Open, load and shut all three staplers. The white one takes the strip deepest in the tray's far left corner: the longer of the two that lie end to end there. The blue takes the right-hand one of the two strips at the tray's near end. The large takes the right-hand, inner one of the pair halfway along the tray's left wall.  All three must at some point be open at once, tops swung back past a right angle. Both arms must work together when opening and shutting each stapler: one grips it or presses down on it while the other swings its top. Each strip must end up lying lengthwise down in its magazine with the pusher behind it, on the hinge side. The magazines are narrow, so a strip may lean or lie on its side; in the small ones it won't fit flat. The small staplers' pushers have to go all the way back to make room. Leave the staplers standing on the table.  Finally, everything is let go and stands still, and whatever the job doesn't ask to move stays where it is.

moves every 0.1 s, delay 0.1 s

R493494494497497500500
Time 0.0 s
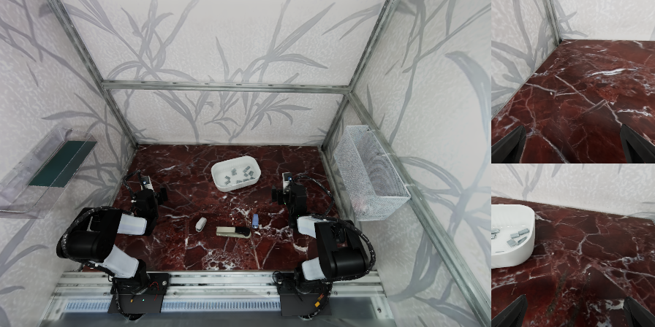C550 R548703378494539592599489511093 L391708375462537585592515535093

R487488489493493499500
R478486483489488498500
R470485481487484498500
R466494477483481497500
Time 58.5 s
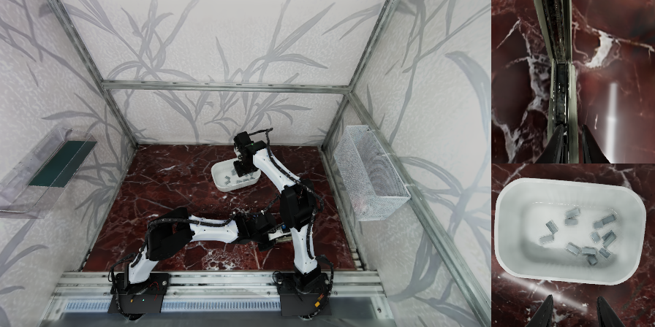C550 R500692390487592537591496541041 L535722320562578511515502401019

L493529497496499512500
L489529497496499512500
L485530496497499512500
L489508498497499512500
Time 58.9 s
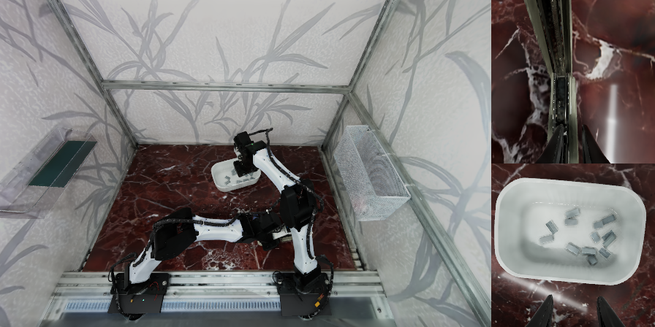C550 R500692390487592537591496541041 L539722321561578511515502401019

L495486500497499512500
L495471500497499511500
L494458500498499507500
L480472498498499506505
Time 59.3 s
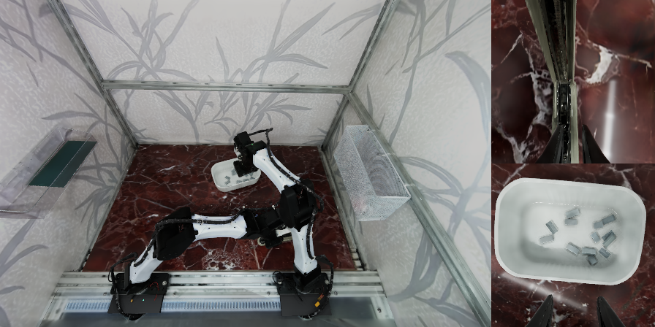C550 R500692390487592537591496541041 L540716322557582510515501401019

L468484498499499505505
L465487499499500503500
L474488499
L480487503
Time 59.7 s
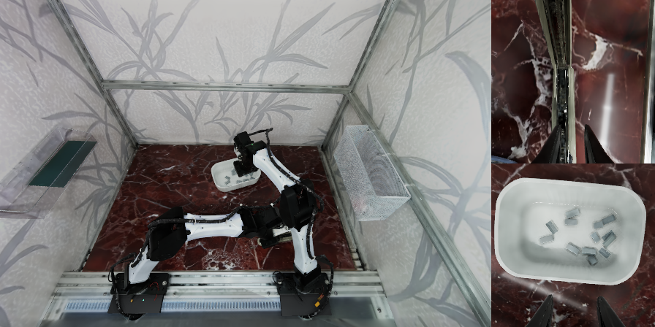C550 R500692390487592537591496541041 L534714320552585509516500401023

L482488503
L482488502
L486486502
L489484501501501497500
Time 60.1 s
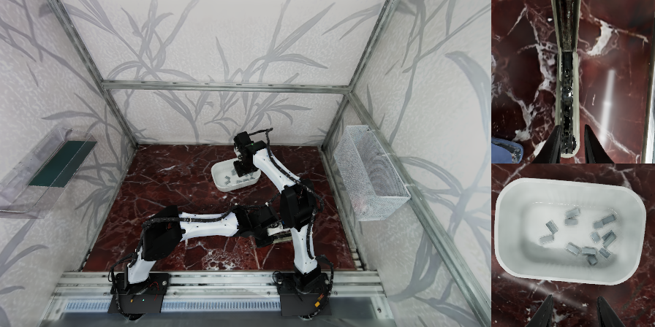C550 R500692390487592537591496541041 L529715320550586509517500401023

L489484501501501497500
L488485501501502497500
L489486502501502497500
L492486502501502496500
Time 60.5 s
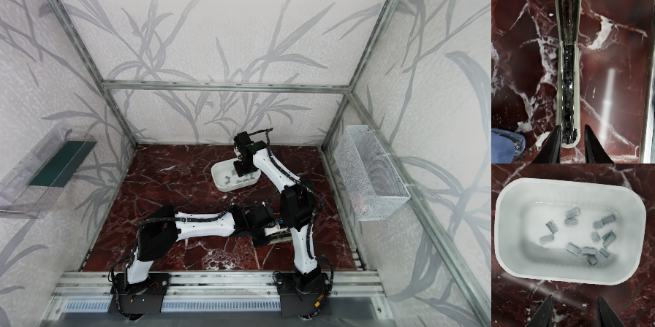C550 R500692390487592537591496541041 L526714320550586509517500401023

L496486502501501496500
L497486501501502496500
L497486501501502497500
L497487501501502497500
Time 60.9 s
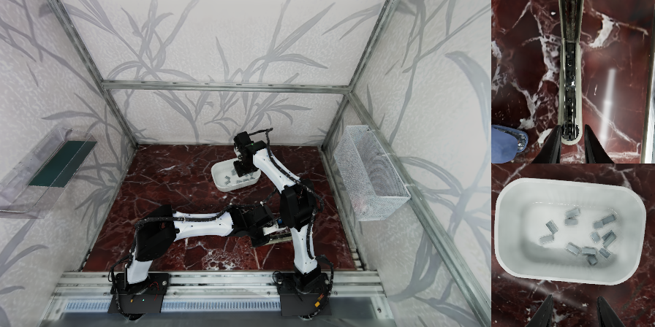C550 R500692390487592537591496541041 L525714321551586509517500401023

L497487501501501497500
L497487501501501497500
L497487501501501497500
L496487501
L496487501
L497488501
L498491501
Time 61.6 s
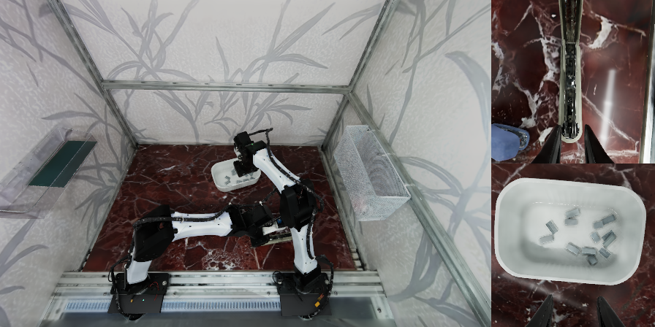C550 R500692390487592537591496541041 L525712321551585509517501401023

L498493501
L498493500
L498493501
L498493501
L498493500
L498493501
L498493501
L498493501
L498493501
L498493500
L498494500
L499495500
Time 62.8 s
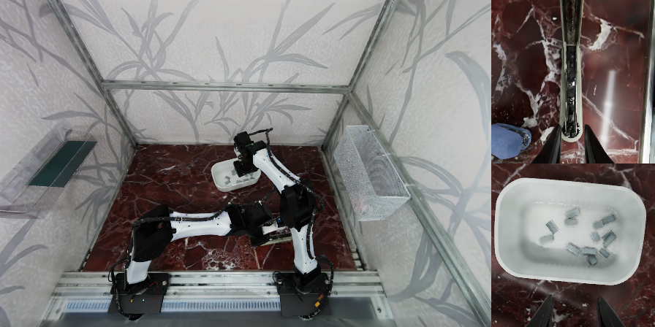C550 R500692390487592537591496541041 L525711321552585509516501401023

L499497500
L499498500
hold
R497497504504500502500 L491495503500497497500
R495494508508500504500 L484491507501493495500
R493497514514500507500 L476494512502487491500
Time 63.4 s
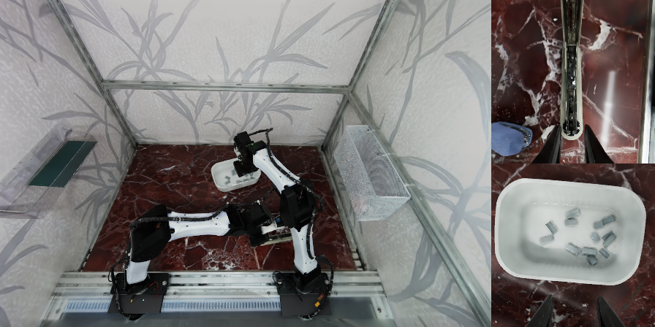C550 R500692390487592537591496541041 L523711321553584510517501401023

R491501518519500509500 L477496517504481487500
R488506524522500511500 L478501520505478485525
R485506530525500512500 L481502522506476485525
R480509539522500510500 L486499523508475484513
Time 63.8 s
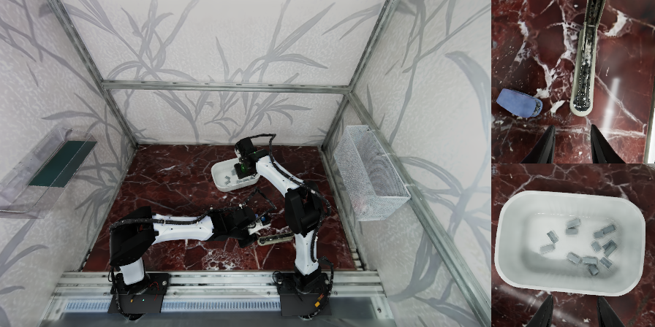C550 R499695392481586548591497540041 L512713323557580519531501405042

R477510545517500507500 L488496524509475483500
R479506542513500505500 L494492521508480485500
R483518535501500499500 L492493521509479485500
R487523527491500495500 L489493522510478485500
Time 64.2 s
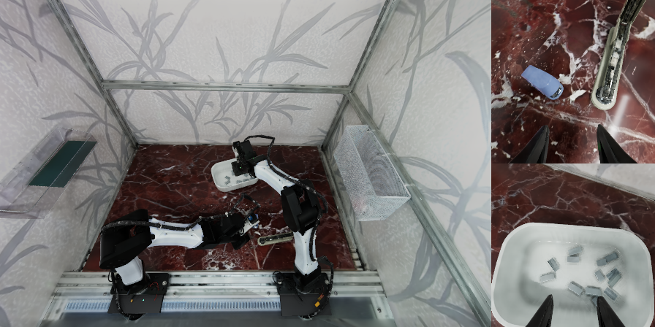C550 R494698401475577559592498540041 L506716327560573534548502413048

R490524522485500492500 L481498522511476485500
R495530512480500489500 L480500522512476485500
R501534498481500490500 L488495518510481487500
R505542491480500490500 L493495517509484488500
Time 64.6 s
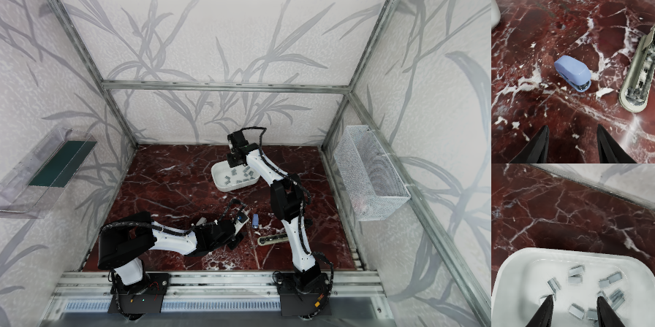C550 R489698412478581554591498540041 L499719331558563552564504424048

R507545487481500490500 L494500515508486490500
R504541493484500492500 L491509511506487493500
R505536493487500494500 L492512507504490497500
R505533492490500495500 L496507505503493497500
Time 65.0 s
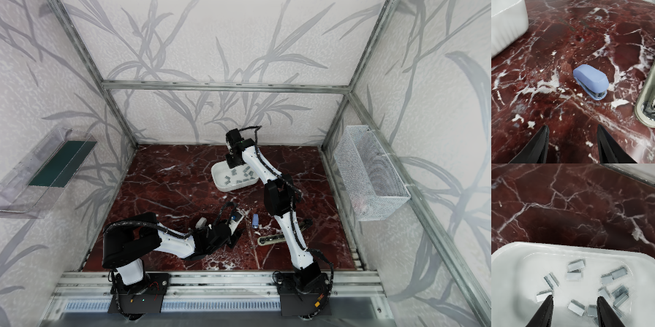C550 R489704411484589543591497541041 L496719335556555562573503431048

R505530493493500497500 L500502505502495498500
R503528497495500498500 L499504503501496499500
R502531498495500498500 L498507502501497500500
R501529500496500499500 L498507502501497500500
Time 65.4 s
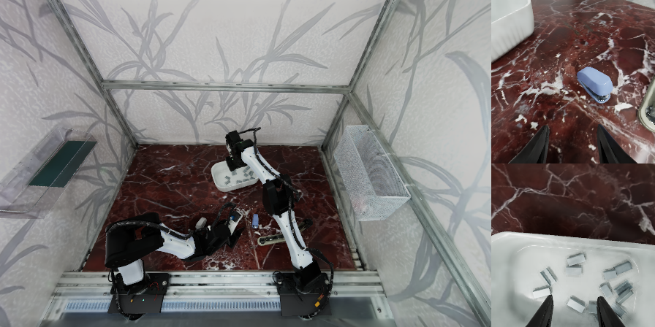C550 R490707409486591539591496541041 L496718336556552564574502433048

R501530500497500499500 L498508501500497501500
R501530500497500499500 L497509501500497502500
R502527500497500499500 L497510501500497502500
R501519502 L497510501500497502500
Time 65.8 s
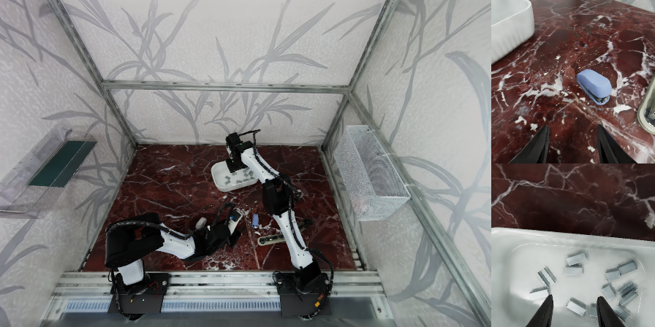C550 R490710409487592538591496541041 L497718336557551564574501433048

R501517502 L497510501500497502500
R501518501 L497510501500497502500
R501518500 L497510501500497502500
R502518500 L498508501
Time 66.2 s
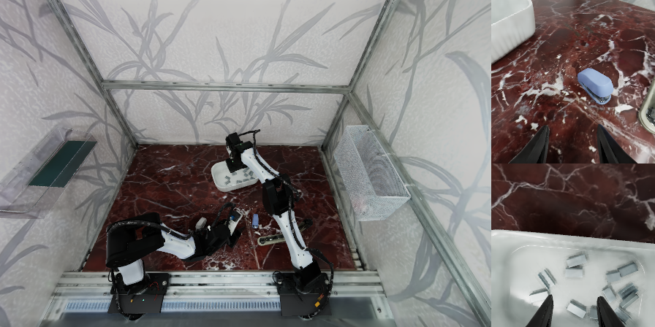C550 R490710409486591539591496541041 L496719336556552565575502434048

R502518500 L499503500
R502518500497500499500
R502518500497500499500
R502518500
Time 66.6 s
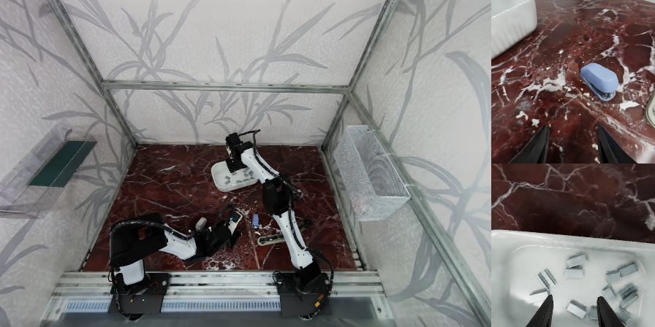C550 R490711409486591539591497541041 L496720336554553566576503435048

R502518500
R502518500
R502517500
R502518500
R501517500
R501517500
R501517500
R501517500
R501516500
R501513500
